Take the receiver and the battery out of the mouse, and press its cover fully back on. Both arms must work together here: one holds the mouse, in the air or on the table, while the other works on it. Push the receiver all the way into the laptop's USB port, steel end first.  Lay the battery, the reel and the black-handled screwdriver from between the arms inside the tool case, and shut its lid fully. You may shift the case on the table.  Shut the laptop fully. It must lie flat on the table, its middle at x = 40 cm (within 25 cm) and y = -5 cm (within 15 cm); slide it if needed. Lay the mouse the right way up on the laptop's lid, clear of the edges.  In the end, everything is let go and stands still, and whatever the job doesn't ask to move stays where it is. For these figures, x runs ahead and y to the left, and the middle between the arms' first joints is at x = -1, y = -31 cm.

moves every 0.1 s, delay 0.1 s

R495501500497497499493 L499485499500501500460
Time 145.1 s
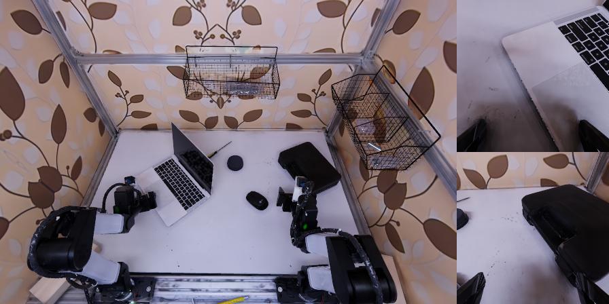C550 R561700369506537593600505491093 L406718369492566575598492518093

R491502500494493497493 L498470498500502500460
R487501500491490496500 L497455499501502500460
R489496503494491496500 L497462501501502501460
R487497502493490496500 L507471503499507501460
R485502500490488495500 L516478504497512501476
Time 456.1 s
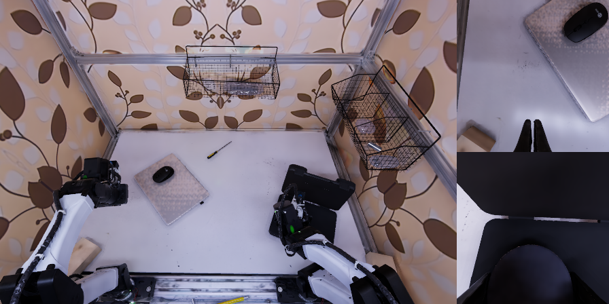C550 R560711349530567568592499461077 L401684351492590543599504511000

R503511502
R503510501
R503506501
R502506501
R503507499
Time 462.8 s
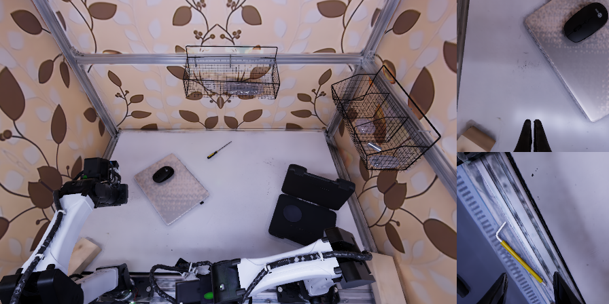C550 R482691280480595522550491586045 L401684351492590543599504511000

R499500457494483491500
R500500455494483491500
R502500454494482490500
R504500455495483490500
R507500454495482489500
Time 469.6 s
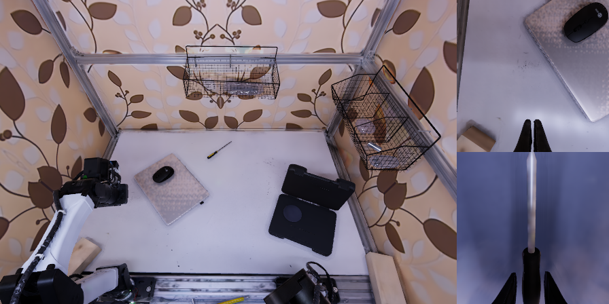C550 R483721234494600502499498600023 L401684351492590543599504511000

R500499500500500500489
R499499500500500500490
R499499499500500500494
R499499499500500500494
R499499500500500500494
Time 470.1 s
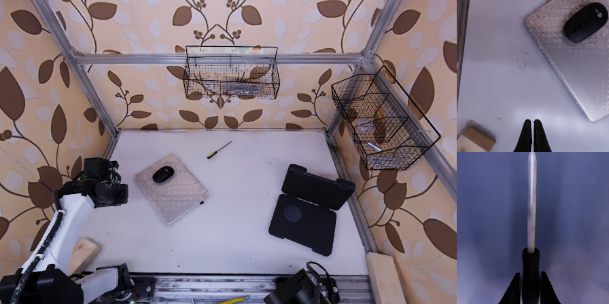C550 R483721234494600502499498600017 L401684351492590543599504511000

R499500500500500500504
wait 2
R499480499
R499461500
R499444505
R500435511500501501500
R503442526501503502500
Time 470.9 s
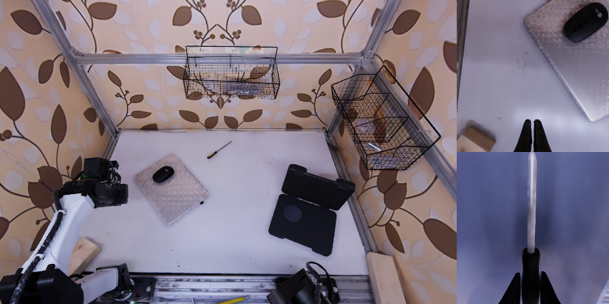C550 R481713233495600502499497600017 L401684351492590543599504511000

R503454539501504502500
R503466547503504502500
R504478550504504502500
R507487550504503502500
R509492550504503502500
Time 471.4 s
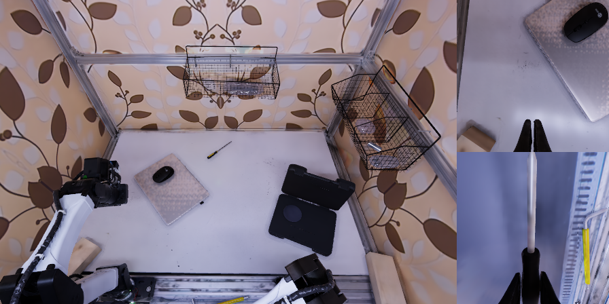C550 R480700246493600504507496600017 L401684351492590543599504511000

R506492538503502503500
R506491536503501504500
R507491537503501504500
R509492544503503505500
R505491536503502505500
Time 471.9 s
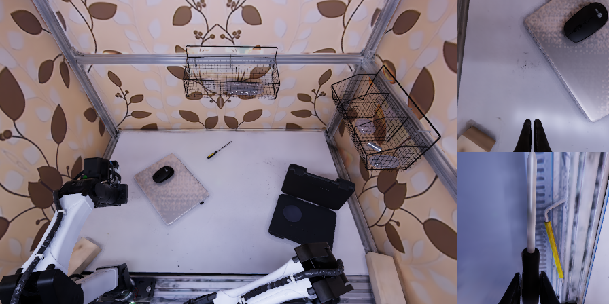C550 R483700262494599509513492599017 L401684351492590543599504511000

R508492535503502505500
R510493535504502505500
R515494542504503505500
R511493535504503505500
R512493533504502505500
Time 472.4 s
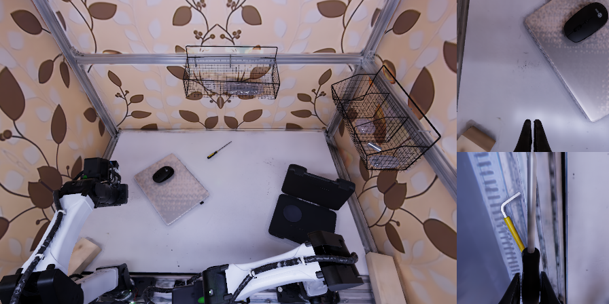C550 R487700278494599513521488597017 L401684351492590543599504511000

R514494533504502504500
R520495539505503504500
R515494533505503504500
R518494530505502504500
R520495530505502503500
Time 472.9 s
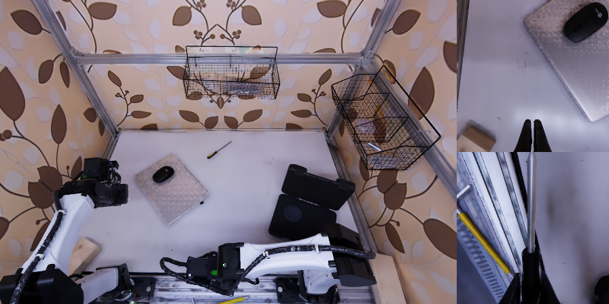C550 R493699291494598518528484595017 L401684351492590543599504511000

R527496535506504502500
R521495529505503502500
R523495527506502502500
R527497526506503501500
R534498531506505501500
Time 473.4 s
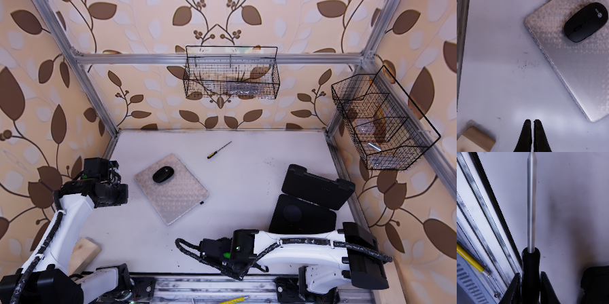C550 R502699301495597523534480592017 L401684351492590543599504511000

R526496525506503501500
R528496522506503500500
R532497521506503499500
R540499523506505498500
R532498519505504499500
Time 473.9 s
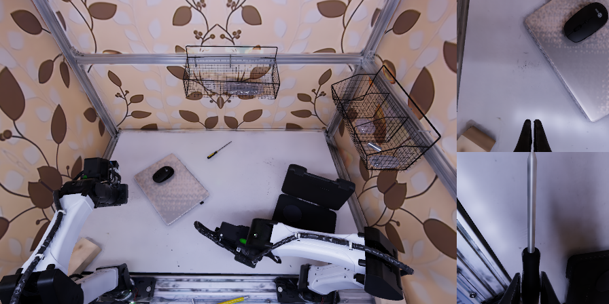C550 R513699311498596528542475587017 L401684351492590543599504511000

R533498515506503498500
R537500513505503497500
R545500516506506496500
R535499512505504497500
R536499508505504496500
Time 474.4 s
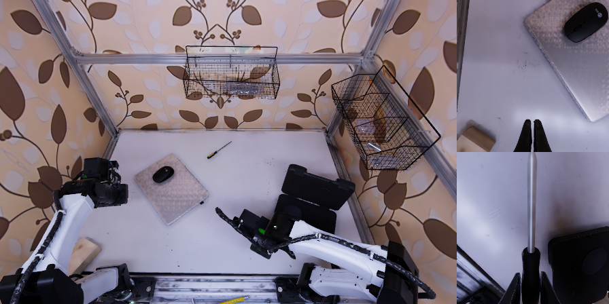C550 R527698318504594533550469581017 L401684351492590543599504511000

R539500506505504495500
R548501506505507494500
R538500504504505495500
R538501501504504494500
R540502500504505493500
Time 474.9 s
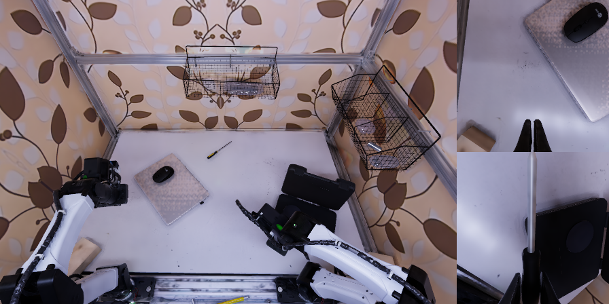C550 R541698321511592537556463575017 L401684351492590543599504511000

R548503499504508492500
R537502498503505493500
R535504502503504493500
R537507506503505493500
R537508507503506494500
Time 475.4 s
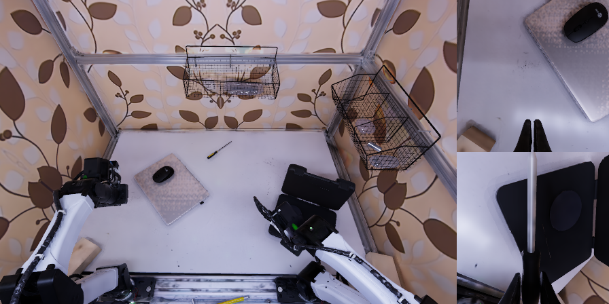C550 R556699321522590537561457567017 L401684351492590543599504511000

R536508513505504495500
R534507519507503495500
R526506519506501496500
R524506522507500497500
R526506525507501497500
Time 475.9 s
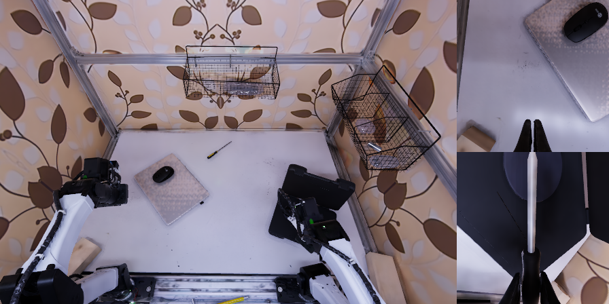C550 R572702324534587535567452556017 L401684351492590543599504511000

R523506521507502498500
R522510523507501498500
R520511525508501498500
R516510522508501499500
R511512522508501500500
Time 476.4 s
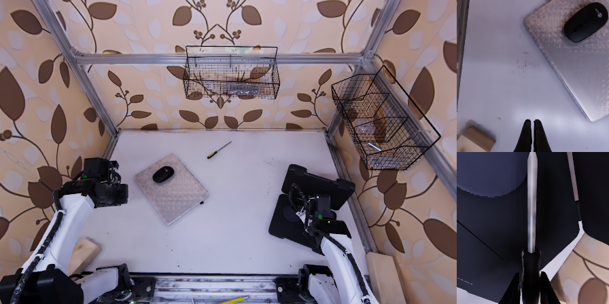C550 R582707329539586532570449550017 L401684351492590543599504511000

R506512521508500501500
R506512519508501501500
R504507515507501500500
R502505513507500500500
R502505512507500500500
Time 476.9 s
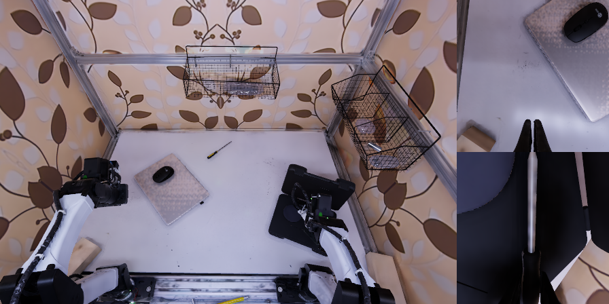C550 R585713333540586532571449548017 L401684351492590543599504511000

R501508509506501501500
R501508508506501501500
R501504508506501501500
R501504507506501501500
R501505507506501501500
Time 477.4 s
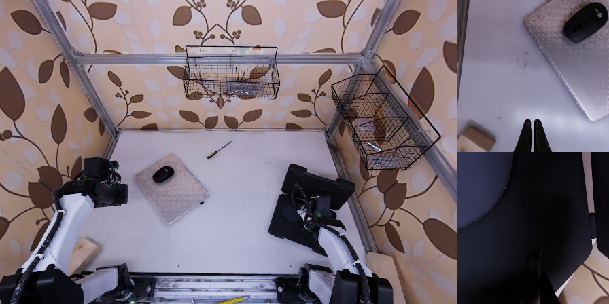C550 R585716334540586533571448548017 L401684351492590543599504511000

R500506505505500501500
R500504505505500501500
R500500505505500501500
R500499505505500501500
R500499504505500501500
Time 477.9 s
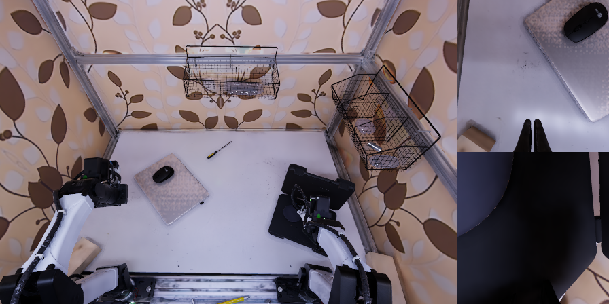C550 R585718335540585533571448547017 L401684351492590543599504511000

R500499504504500501500
R500499503504500500500
R500498503503500500500
R500498502
R500498502
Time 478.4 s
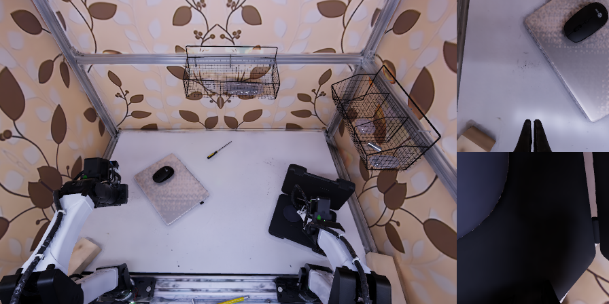C550 R585718335539585536572447545017 L401684351492590543599504511000

hold
hold
hold
R500499500500500500514
R500499500500500500510
R500499500500500500506
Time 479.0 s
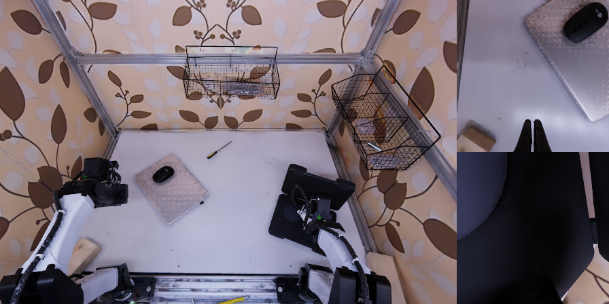C550 R585718336540584537572447545024 L401684351492590543599504511000

hold
hold
hold
hold
R498489496499498499500
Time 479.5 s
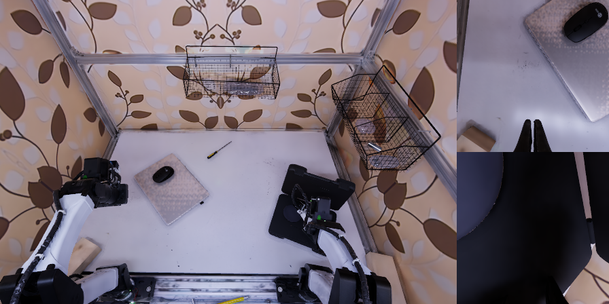C550 R585718336540584537572447545027 L401684351492590543599504511000

R496476493499497499500
R494465491500495498500
R494462489499494498500
R480472486495497501500
R468482485492501505500
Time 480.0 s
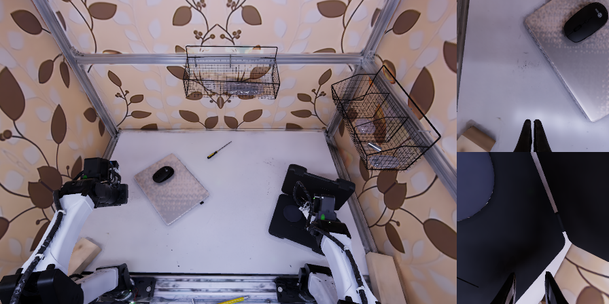C550 R584706335540581542570443544027 L401684351492590543599504511000

R460487486492506508500
R475492486494510506500
R478492485495513506500
R476489486495514506500
R467483489497514507500
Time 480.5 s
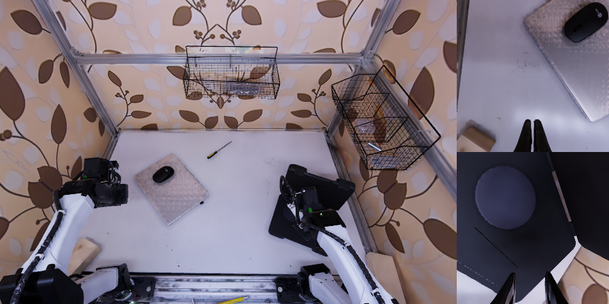C550 R569700333532588537574453548027 L401684351492590543599504511000

R477486492498512505500
R476484492498517507540
R471479494498521510540
R473473504501523512539
R483474511503526513519
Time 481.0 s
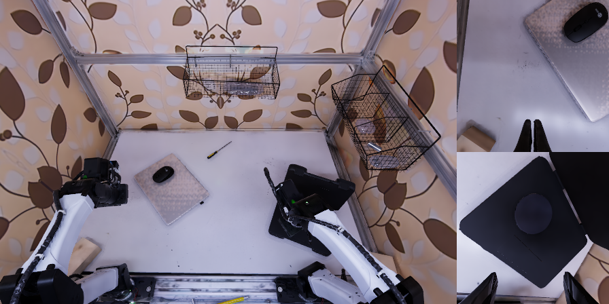C550 R555692333526591532584463539071 L401684351492590543599504511000

R498478513504528512510
R502479516504527511500
R502479519504526511500
R501478520505525511500
R500478521505525511500
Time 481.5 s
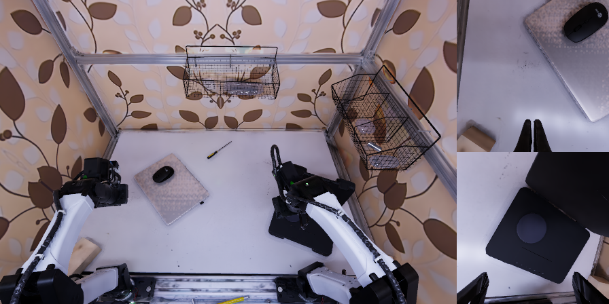C550 R553682341521593531597476507085 L401684351492590543599504511000

R500478521505524511500
R501478522505524511500
R501478522505525511500
R503481524504522510500
R505484525503518508500
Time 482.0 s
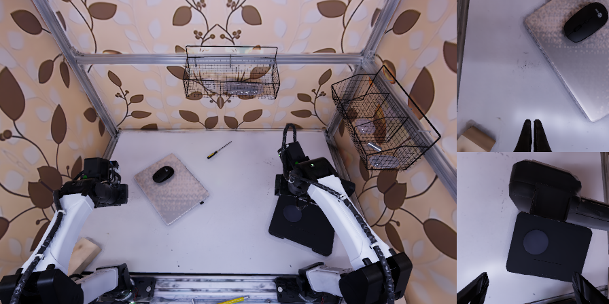C550 R553671351517593534597491476085 L401684351492590543599504511000

R506488523502514506500
R504493516501509504500
R504496513500505502500
R504498512
R505498513
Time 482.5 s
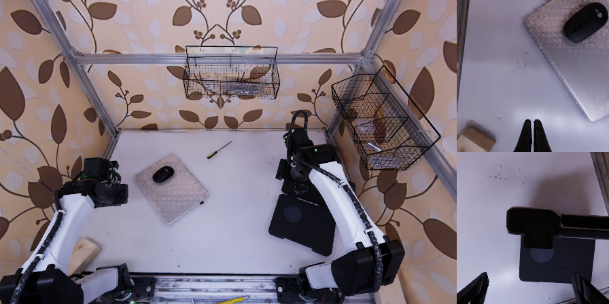C550 R555667359516593535593499462085 L401684351492590543599504511000

R504499512
R504499511
R504499510
R504499510
R504499510
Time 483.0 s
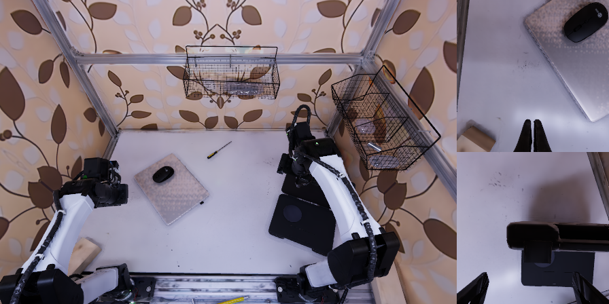C550 R557666363515593534592500460085 L401684351492590543599504511000

R503500507
R502501504
R501502502
R501502502
R501502502
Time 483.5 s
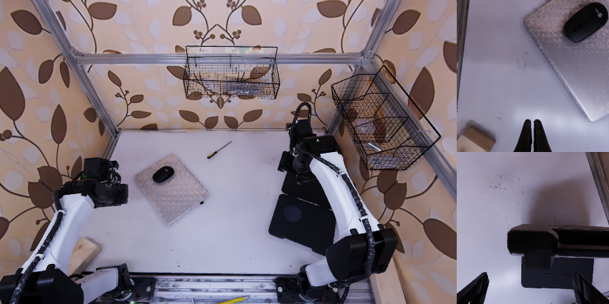C550 R557665364515593534592500460085 L401684351492590543599504511000

R501502502
R501501502
hold
hold
hold
hold
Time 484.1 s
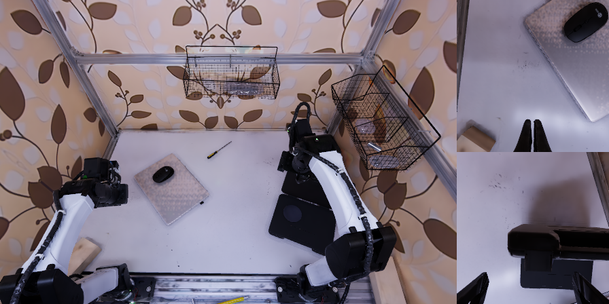C550 R557666365516593534592499461085 L401684351492590543599504511000

hold
R504501508499501501500
R507503517498502501500
R509504523496502502500
R507506524495501503500
R503505514496499503500
R500508507495499504500
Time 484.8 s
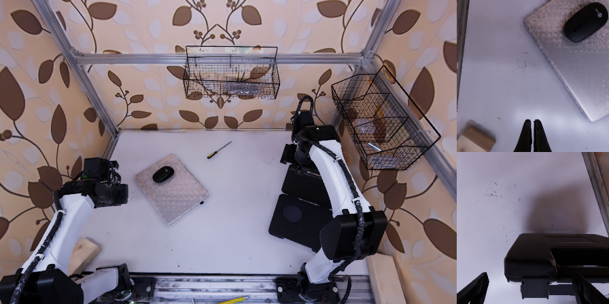C550 R561667373516594530591498458085 L401684351492590543599504511000

R498511503492499504500
R498509503493499504500
R497513501492499504500
R496513496492499505500
R496512496492499505500
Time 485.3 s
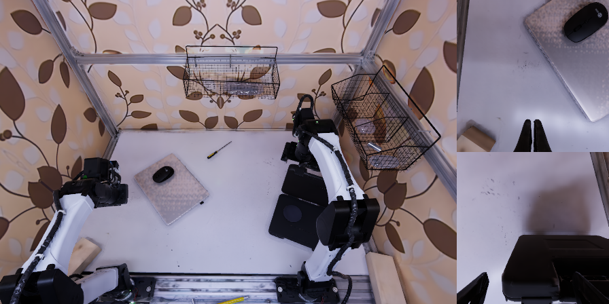C550 R562670375514596523591497458085 L401684351492590543599504511000

R496509497494499504500
R496509497494499504500
R496509496494499504500
R496510497494500504500
R496511497493500504500
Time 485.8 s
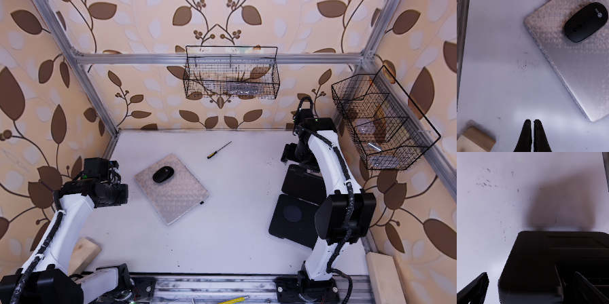C550 R562673375510598516591497459085 L401684351492590543599504511000

R496509497495499504500
R496505497496499503500
R497503497498499502500
R496502497
R497502498
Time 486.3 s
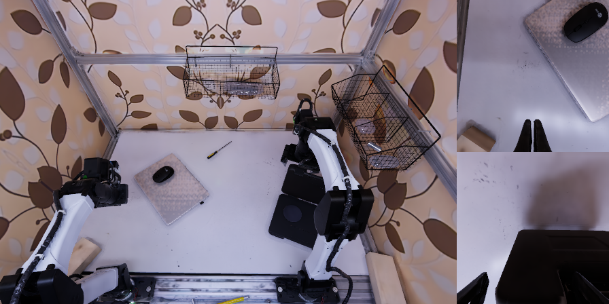C550 R562675375508599513591498459085 L401684351492590543599504511000

R497503497
R497502498
R498502498
R498502498
R499502498
R499502499
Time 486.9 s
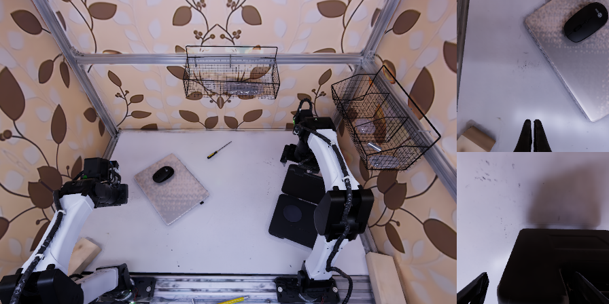C550 R561675375507599513591499459085 L401684351492590543599504511000

R500502499
R500502499
R500502499
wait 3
R500500500500501500495
R500500500500501500495
R500500500500501500495
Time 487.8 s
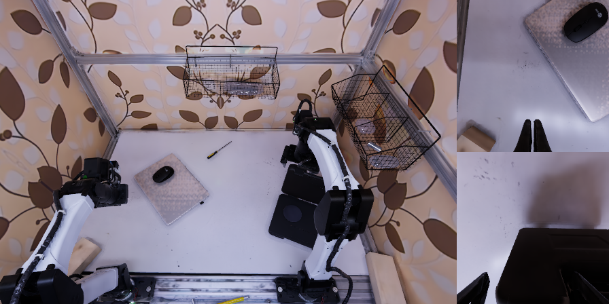C550 R561676374507599512591498459082 L401684351492590543599504511000

R500500500500500500495
R500500500500500500495
R501500500500500500495
R500500500500500500495
R500500500500500500495
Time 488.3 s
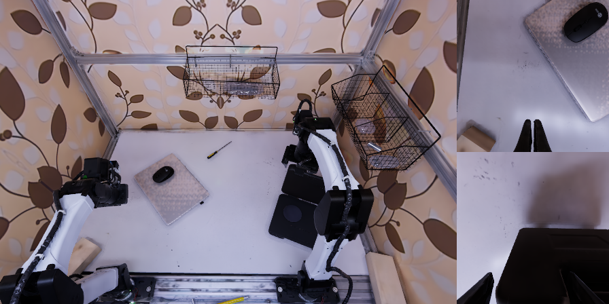C550 R561676374507599512591498459073 L401684351492590543599504511000

R500500500500500500495
R500500500500500501495
R499500500500500501495
R499500500500500501495
R499500500500500500495
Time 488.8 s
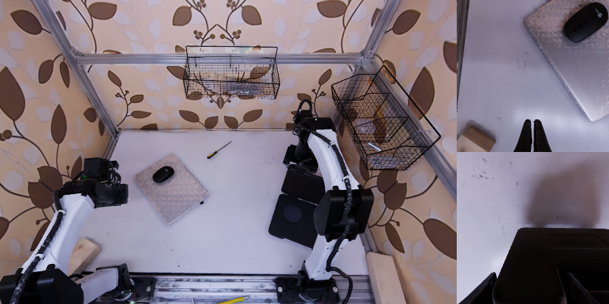C550 R562676374508599511591498459067 L401684351492590543599504511000

R499500500500500500495
R499500500500500500508
hold
hold
hold
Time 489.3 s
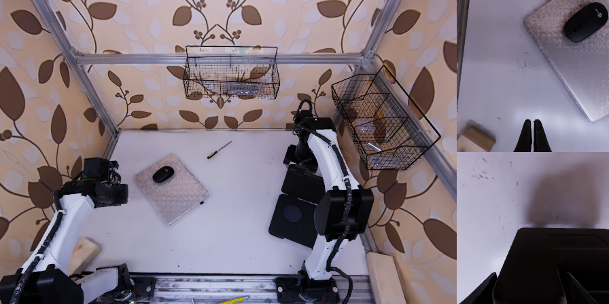C550 R561676374508599511591498459066 L401684351492590543599504511000

R496499490507500497500
R492498480515500494500
R488499471521501491500
R487500469522501490500
R488502471522502490500
R489504473523502490500
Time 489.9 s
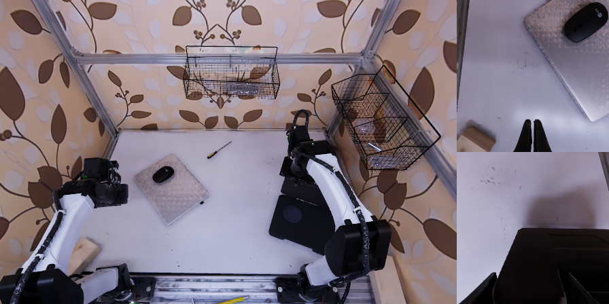C550 R558675365516593534592499460066 L401684351492590543599504511000

R489507474524502490500
R489508475524502489500
R490510477524502489500
R491512478524502489500
R492515478521503491500
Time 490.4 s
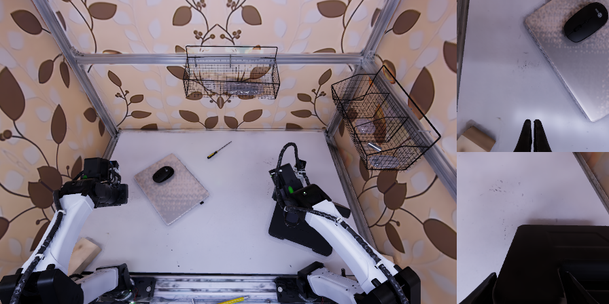C550 R552679352526576560592500460066 L401684351492590543599504511000

R493517477517503492500
R493520478511504495500
R493523477506504498500
R495528476502504499500
R495533475500503500500
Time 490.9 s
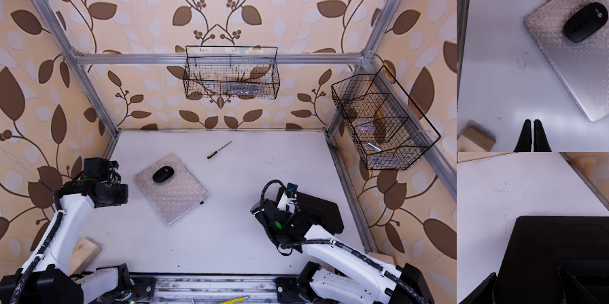C550 R546688342531563571592500460067 L401684351492590543599504511000

R497535478499503501500
R499533482499503501500
R501526486
R502521490
R503517492
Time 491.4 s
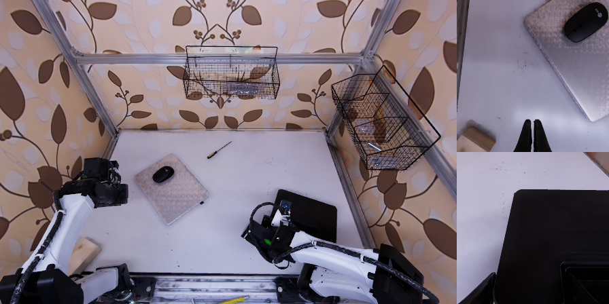C550 R543701335530564570592501460067 L401684351492590543599504511000

R504511495
R505510496500501499500
R505509496
R504510496
R504507497
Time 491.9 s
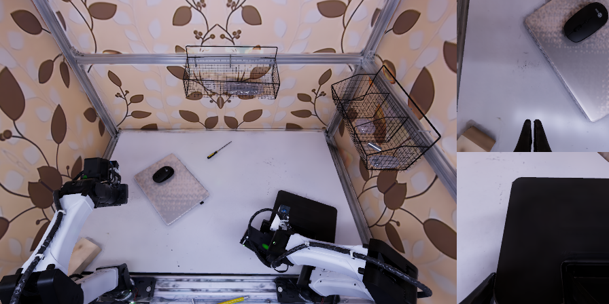C550 R543706334530565570591501460067 L401684351492590543599504511000

R505506497
R504506497
R504508497
R504509497500502499500
R504508497
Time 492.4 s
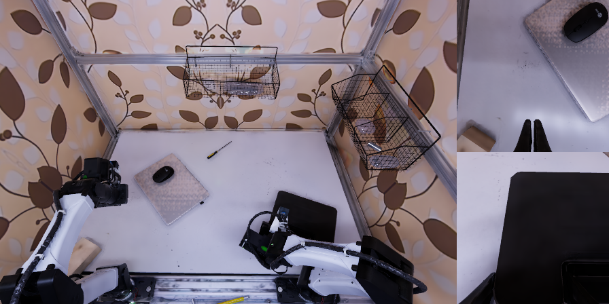C550 R543708333531564570591501459067 L401684351492590543599504511000

R504507497
R504507496
R503507496
R503507496
R503507496
R503507496
R503507496
R503507496
R503507496
R503507496
R503508496
R503507496
R503507496497500501520
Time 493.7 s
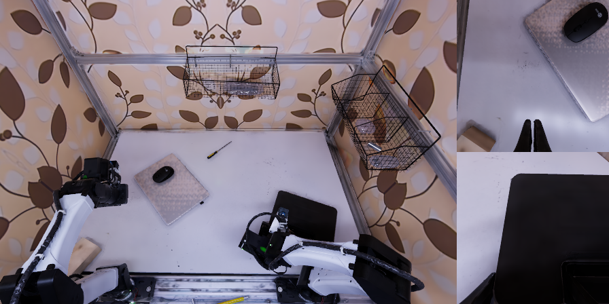C550 R543708333532563571591500459066 L401684351492590543599504511000

R503507496497500501520
R503504497499500500511
hold
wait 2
R499489495
R497479490
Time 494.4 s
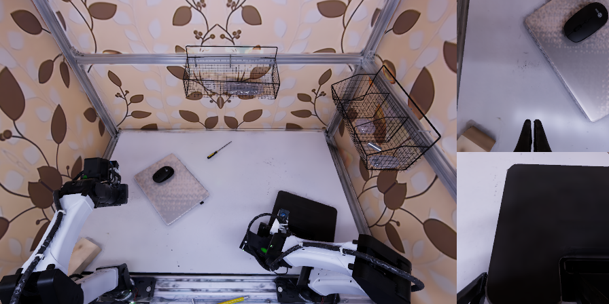C550 R543710332531565569591500459085 L401684351492590543599504511000

R494465488497499500500
R490454490496497501500
R489447493491494502500
R491446492487490501500
R492446492483486500500
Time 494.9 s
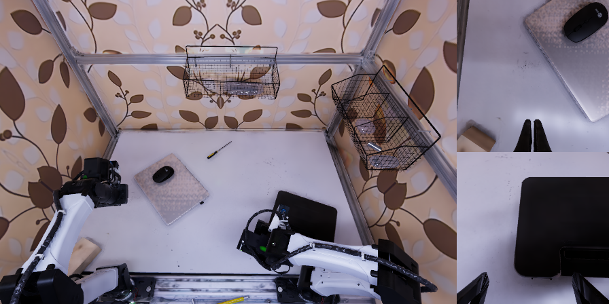C550 R538697329524571567592505462085 L401684351492590543599504511000

R492447492482484499500
R496465493486486496500
R499483493491489495500
R503496494494493494500
R503497497497496495500
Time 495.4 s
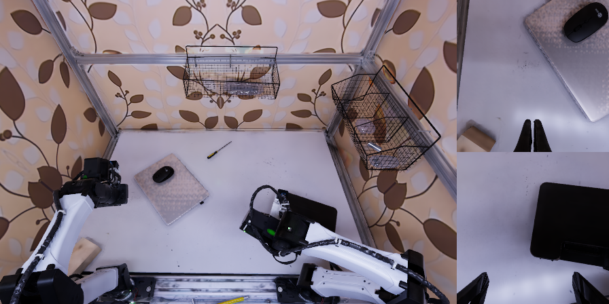C550 R534683327513581557596503473085 L401684351492590543599504511000

R501495500500497497500
R500493502501498498500
R499493503
R499493503
R499496503
